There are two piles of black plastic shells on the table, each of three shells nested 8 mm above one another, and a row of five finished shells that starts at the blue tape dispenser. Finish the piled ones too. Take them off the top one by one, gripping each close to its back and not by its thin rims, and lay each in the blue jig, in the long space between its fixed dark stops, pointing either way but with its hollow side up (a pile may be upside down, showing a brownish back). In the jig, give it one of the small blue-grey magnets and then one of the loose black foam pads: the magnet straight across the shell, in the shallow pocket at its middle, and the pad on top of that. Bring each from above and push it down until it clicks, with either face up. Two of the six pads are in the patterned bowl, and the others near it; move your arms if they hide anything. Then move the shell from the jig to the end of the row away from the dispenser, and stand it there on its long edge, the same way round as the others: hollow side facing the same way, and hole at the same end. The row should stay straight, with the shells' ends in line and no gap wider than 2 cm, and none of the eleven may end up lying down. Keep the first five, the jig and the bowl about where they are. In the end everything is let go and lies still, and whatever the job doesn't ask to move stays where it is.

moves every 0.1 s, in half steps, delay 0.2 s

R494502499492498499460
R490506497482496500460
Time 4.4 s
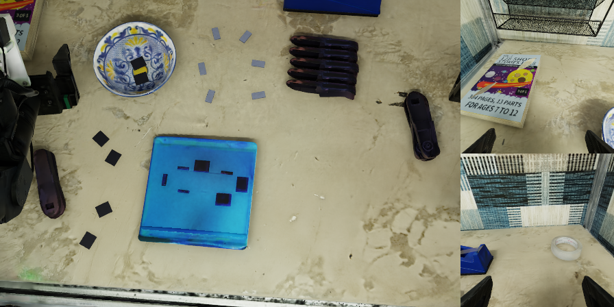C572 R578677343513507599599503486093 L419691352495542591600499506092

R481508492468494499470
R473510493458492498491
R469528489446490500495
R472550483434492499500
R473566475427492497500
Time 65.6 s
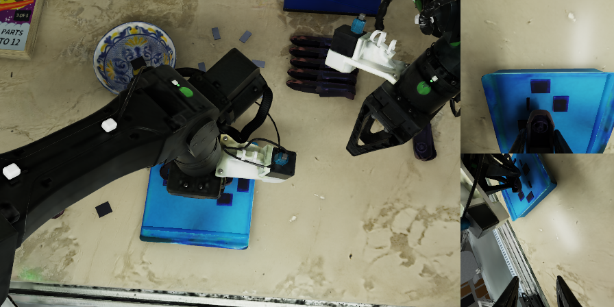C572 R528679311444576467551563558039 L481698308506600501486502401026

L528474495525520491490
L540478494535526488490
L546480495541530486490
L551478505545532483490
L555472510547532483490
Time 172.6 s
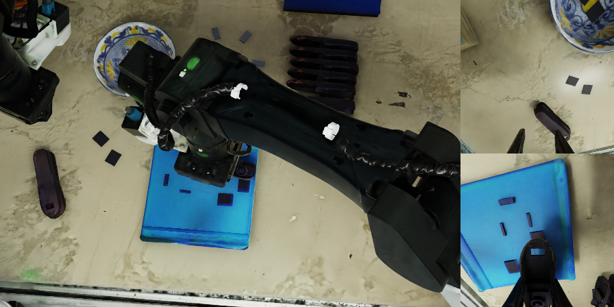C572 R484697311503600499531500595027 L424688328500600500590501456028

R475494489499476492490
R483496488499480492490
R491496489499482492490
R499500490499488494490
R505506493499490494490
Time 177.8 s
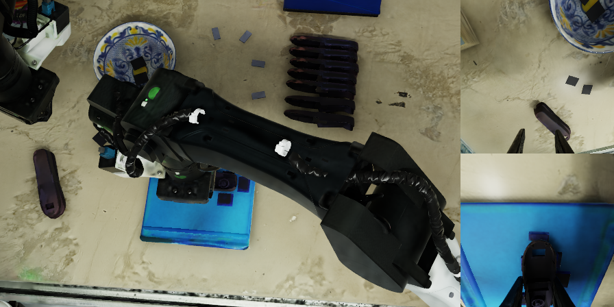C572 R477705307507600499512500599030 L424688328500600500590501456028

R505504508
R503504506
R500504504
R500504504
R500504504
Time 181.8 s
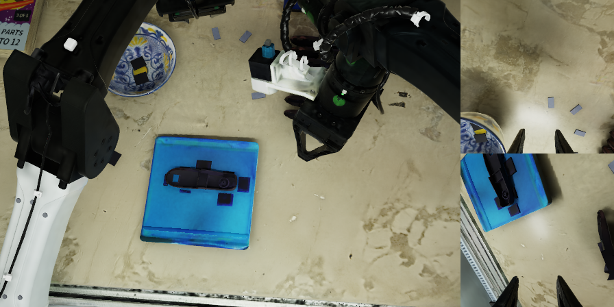C572 R516688314470591473548539578039 L479696367499599513599499516028

R526464475484512524500 L511524513506492501500
R528462475485512526500 L505526510502496504500
R526464481488512521500 L503526508
R516464478488508521500 L501524506
R509466475490506519500 L503516508
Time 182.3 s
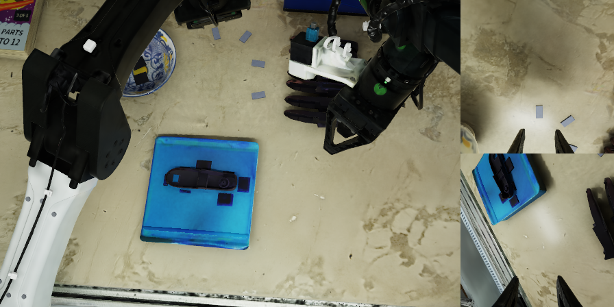C572 R523685315459586469552550569039 L483701368500599515598497521028

R508468475490506519500 L503506508504498504500
R510470477490506519500 L503506508
R510470479490508519500 L503506508
R510470477492508517500 L503506508
R506472477492506517500 L503506506
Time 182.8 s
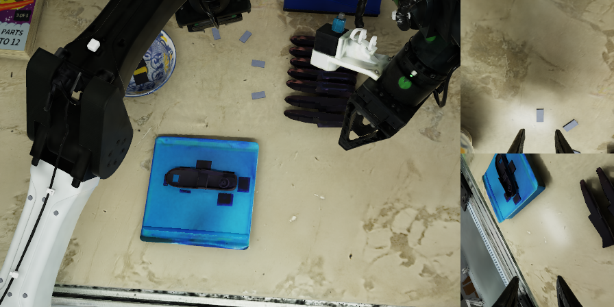C572 R527683315452581468553557563039 L483703368499599514598498521028

R500472476493504515500 L502504502
R496474478497500512500
R492476477497500510500 L504498500
R492476479499500510500 L504498500
R492476479499500510500
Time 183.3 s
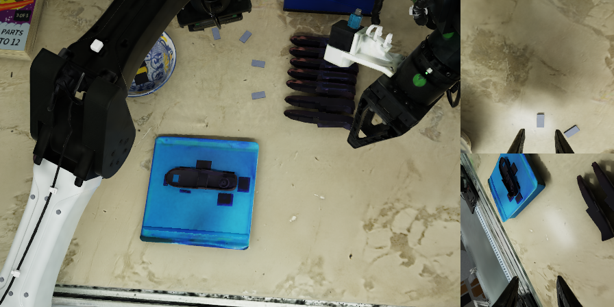C572 R529683315448579467553560559039 L483704369497599515598500522028

R492478479499500510500
R494480482499500508500
R495488490
R497496494
hold
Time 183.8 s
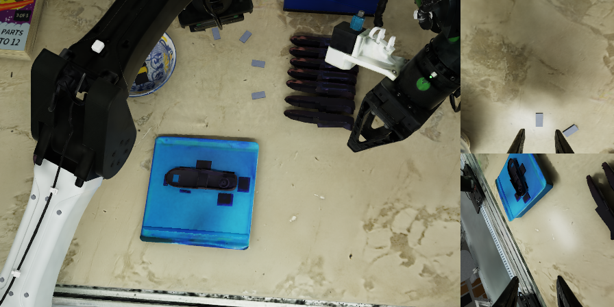C572 R529680313445577467551562559039 L483704369497599515598499522028

hold
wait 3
L498514500
L498524500
L498534498496500500500
L498530498
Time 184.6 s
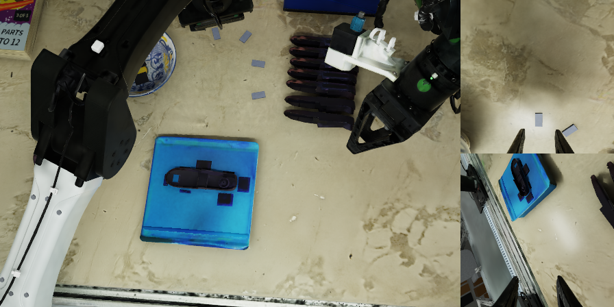C572 R528679312444576466551563559039 L483704369497599515598499522028

L498520500
L498526498
L496528496
L496524496
L496522498
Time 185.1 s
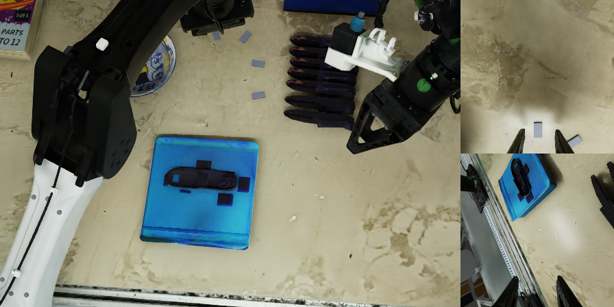C572 R528679312444576466551563559039 L483708369497599515598500522028

L498518500
L498514498
L496514496
L495512494
L495510494
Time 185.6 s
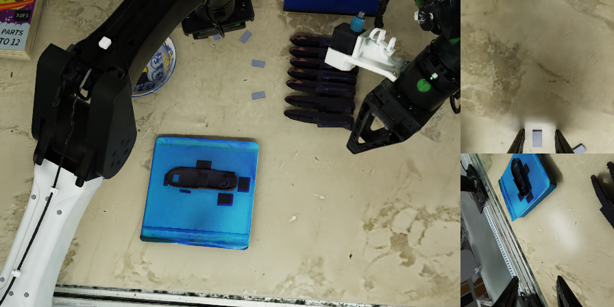C572 R528679312444576466551563559039 L483711370497599515598499522028

L495508494
L495508494
L495508494
L495508492
L495508492496500500472
L495508492496500500472
L499508492496500500490
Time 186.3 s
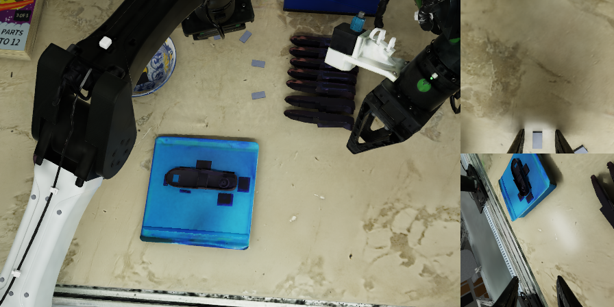C572 R528679312444576466551563559039 L483711369497599515598500522019

L501508492496500498492
L501508492496500498492
L501508494496500498492
L504474498500500498492
L504442502504500496492
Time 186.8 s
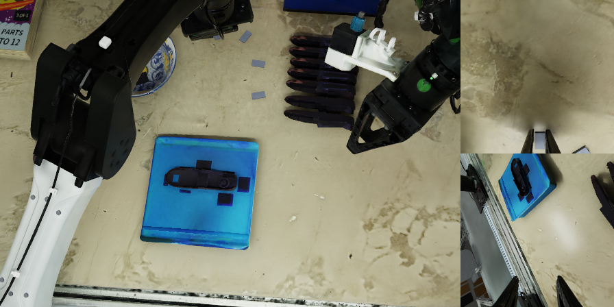C572 R528679312444576466551563559039 L483711369496599516598500522009

L504420500506500495492
L502406502508500495492
L510418477504506496492
L517430454502510496492
L523438427500514496492
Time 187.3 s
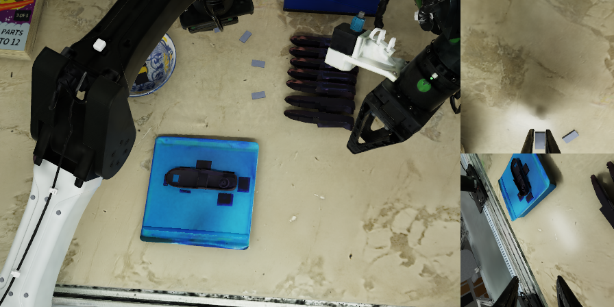C572 R528680312444576466551563559039 L483705370498599516598499522009

L534430420505518493492
L541420425511520489492
L534426462515514488492
L524436463515514486492
L515450452511514489492
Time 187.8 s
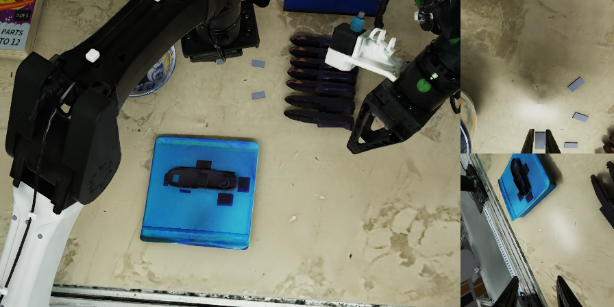C572 R528680312444576466551563559039 L486701353496599510599502514009

L509456427507518491492
L517448452511514491492
L521444454513516487492
L513450448513516487492
L499458428509516489492
